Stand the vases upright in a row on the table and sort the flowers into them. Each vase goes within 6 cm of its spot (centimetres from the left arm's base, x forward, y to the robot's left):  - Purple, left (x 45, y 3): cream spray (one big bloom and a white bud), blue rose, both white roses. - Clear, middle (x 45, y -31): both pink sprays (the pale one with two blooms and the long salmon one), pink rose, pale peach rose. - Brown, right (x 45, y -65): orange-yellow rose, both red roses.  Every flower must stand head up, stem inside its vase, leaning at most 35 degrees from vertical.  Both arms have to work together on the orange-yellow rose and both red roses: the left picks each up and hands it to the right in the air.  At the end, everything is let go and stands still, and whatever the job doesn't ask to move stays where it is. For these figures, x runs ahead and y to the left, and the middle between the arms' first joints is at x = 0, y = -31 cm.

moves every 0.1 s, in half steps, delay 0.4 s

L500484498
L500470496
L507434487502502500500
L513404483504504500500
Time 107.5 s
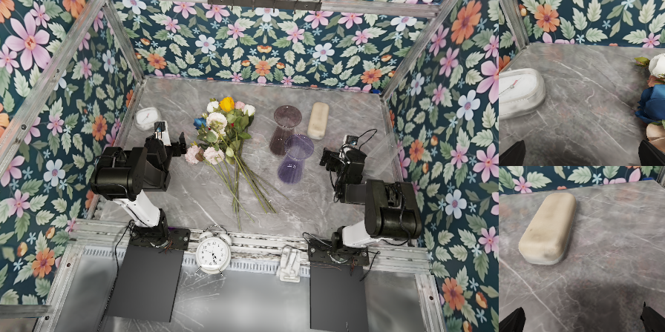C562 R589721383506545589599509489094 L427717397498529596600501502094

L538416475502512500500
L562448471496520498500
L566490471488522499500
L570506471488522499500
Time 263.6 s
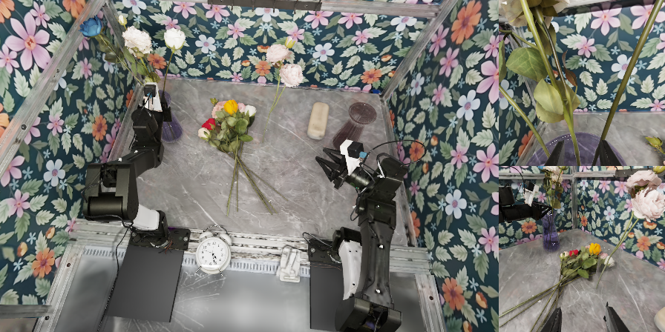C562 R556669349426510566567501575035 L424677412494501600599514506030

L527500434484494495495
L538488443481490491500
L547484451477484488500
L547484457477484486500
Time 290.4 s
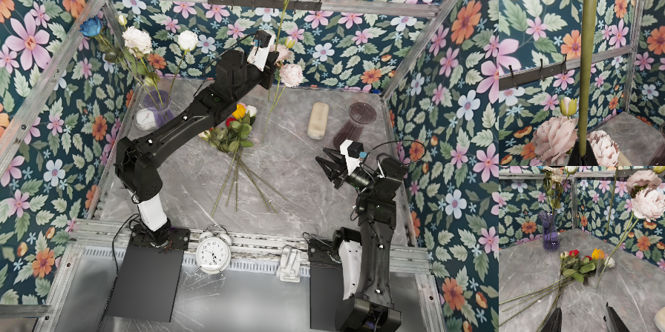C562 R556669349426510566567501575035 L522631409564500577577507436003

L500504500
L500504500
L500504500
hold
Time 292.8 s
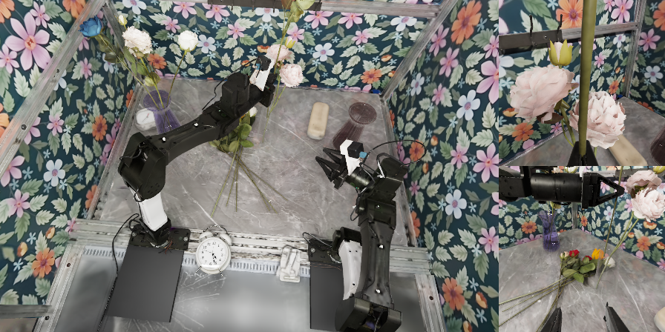C562 R556669349426510566567501575035 L523658412564507577577504436003

L498558506495502490498
L500572506493502490498
L500582504493502492498
L498580500496502494498
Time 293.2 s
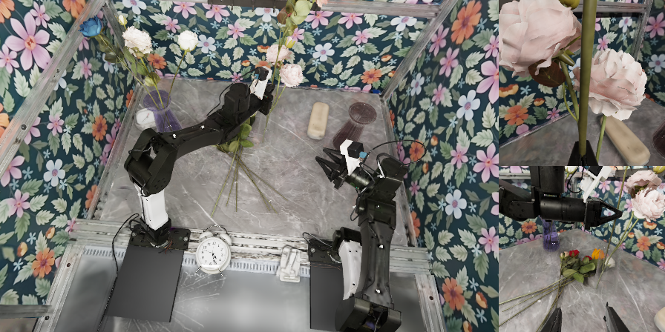C562 R556669349426510566567501575035 L523669414563510577577499436003

L498552496500502494498
L498526496504502494498
L498520498
L498520498
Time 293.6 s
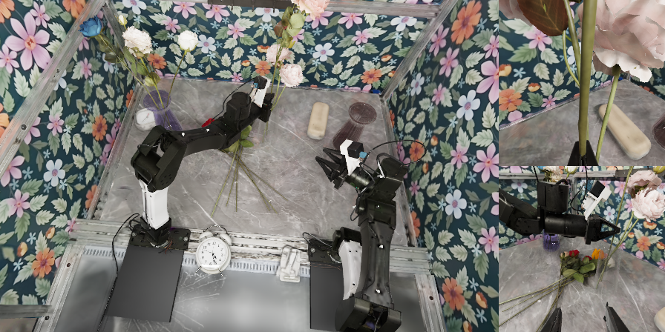C562 R556669349426510566567501575035 L523682414563515576577494437003

L498522498500502500528
L496522496498502502528
L496522496498502502519
L496520498
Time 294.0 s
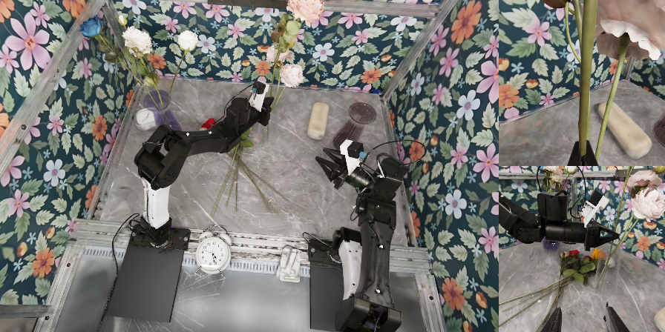C562 R556669349426510566567501575035 L523683414564511576577493436003

L498520498
L498520500
L487518489
L478516476
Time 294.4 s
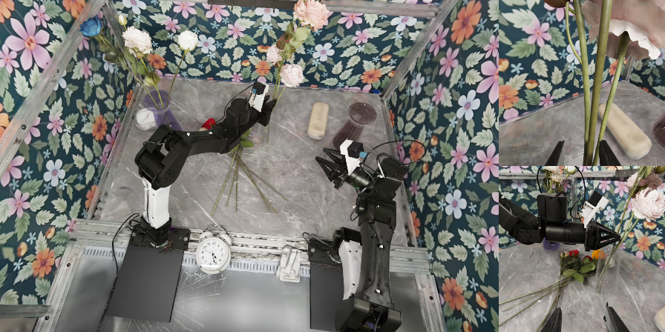C562 R556669349426510566567501575035 L523683414564510576577493436030

L461518455491498509500
L445516438485496513500
L448510442483496513500
L448508440477494518500
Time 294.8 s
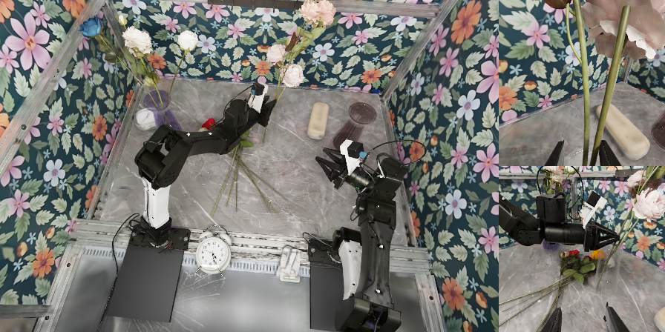C562 R556669349426510566567501575035 L523683413565507575576493435030

L449506437471492520500
L456502445473492518500
L452498443471490518500
L453508435467490520500
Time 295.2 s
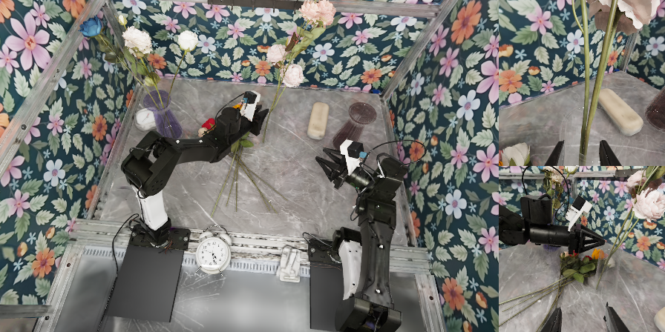C562 R556669349426510566567501575035 L515687404564517575576492436030

L462512443471492518500
L459518439467490520500
L453528437464488525500
L449534428458488529500
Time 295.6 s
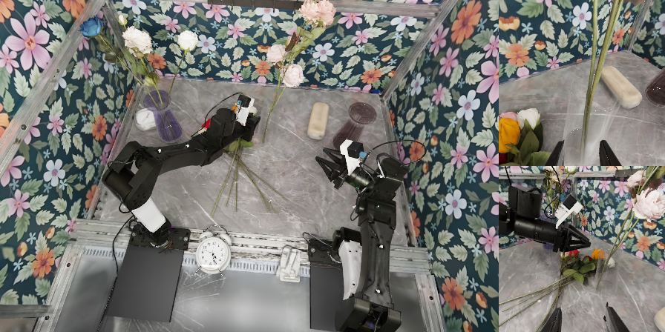C562 R556669349426510566567501575035 L507689396559535573579490440030

L449528426458486529500
L451524429458486529500
L451522433460486529500
L451526433458486529500
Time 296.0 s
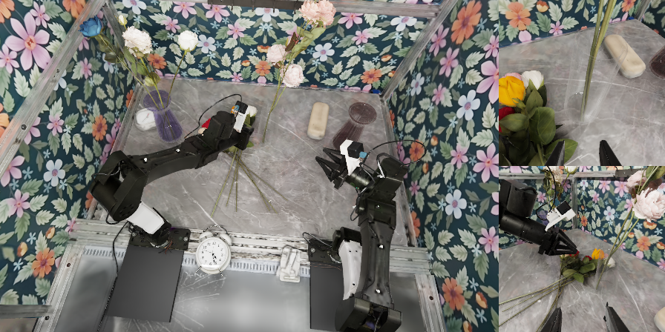C562 R556669349426510566567501575035 L501697385550558564583489445030

L451528431458486529500
L453530431458486529500
L455536431456488531500
L455544431454488533500
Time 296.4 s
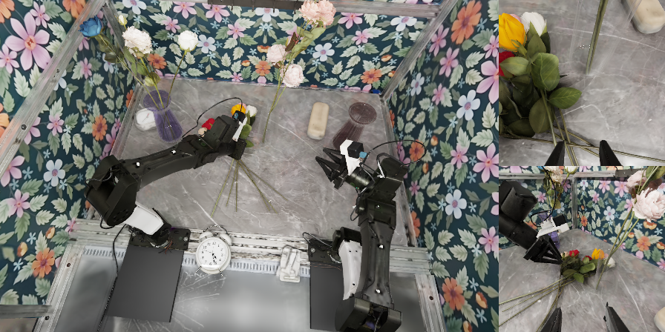C562 R556669349426510566567501575035 L495704376539576552587489451030

L455544427452488534500
L454538425454490533500
L459530427458492529500
L465518438466494525500
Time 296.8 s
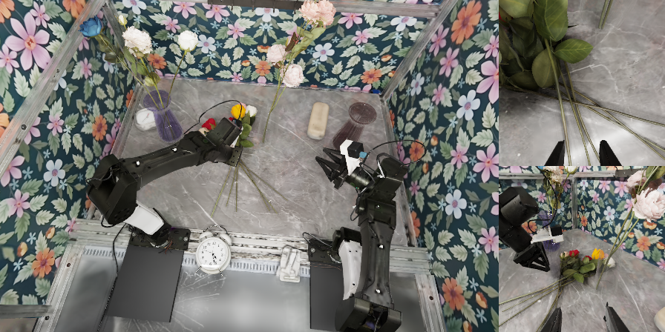C562 R556669349426510566567501575035 L489711368525590536591491459030

L472514448473494520500
L477510458479496516500
L481508463481496513500
L484508467485498513500
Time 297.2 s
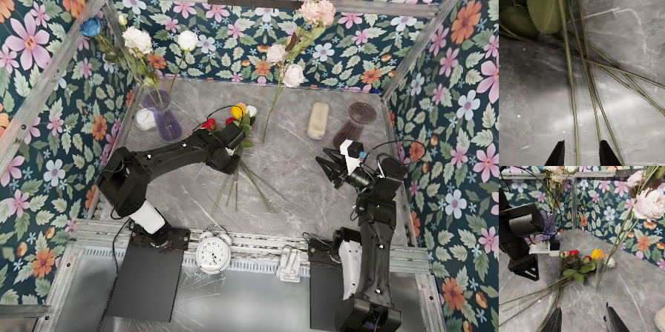C562 R556669349426510566567501575035 L484719359511598517593496465030

L484508469485498513500
L486500475489500511500
L486502477491500509500
L486504479493500509500
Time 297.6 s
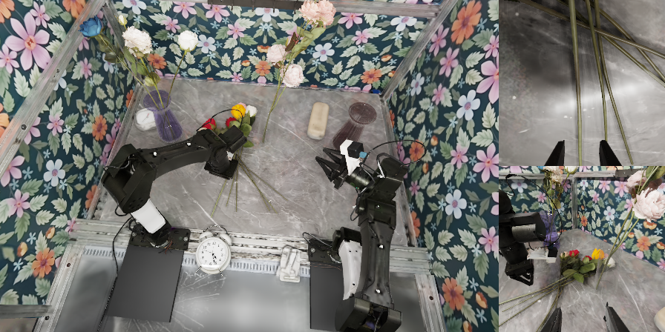C562 R556669349426510566567501575035 L482722355506599509594497467030

L486508479493500509500
L484512479493500509500
L484510479493500509500
L487502483495500508500
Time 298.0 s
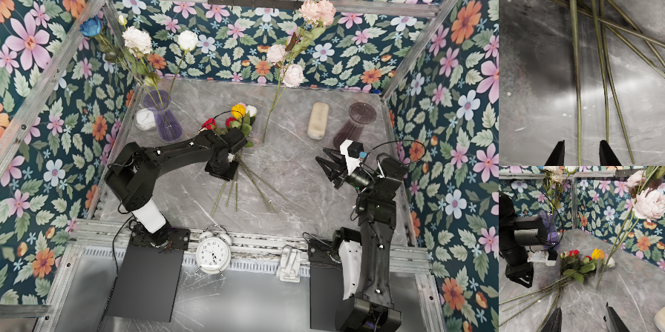C562 R556669349426510566567501575035 L482723355505600507595497468030

L489498485497500508500
L489498485497500508500
L489496485496500506500
L489496485497502508500
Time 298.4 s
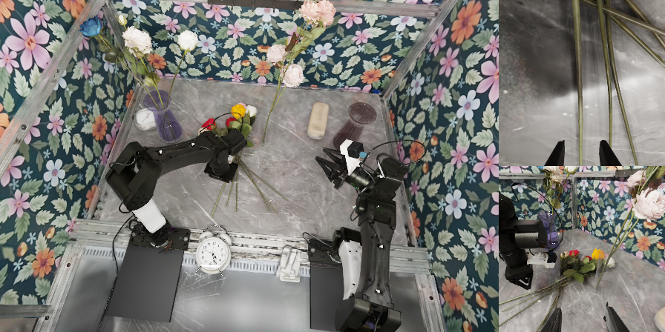C562 R556669349426510566567501575035 L481725354504600505595498468030

L489496487496502506500
L489496489496500506500
L492496495
L494496498
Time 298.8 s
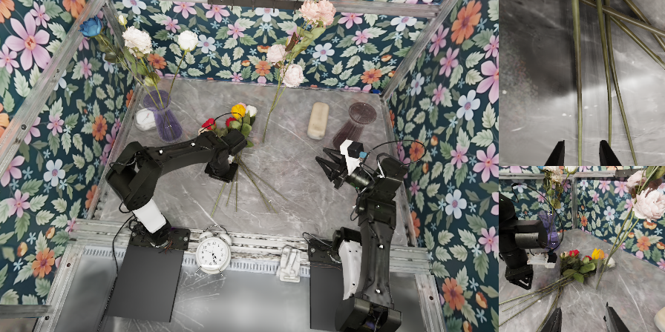C562 R556669349426510566567501575035 L481725353504600505595498468030

L498496502
L500496504
L502496506
L504496506
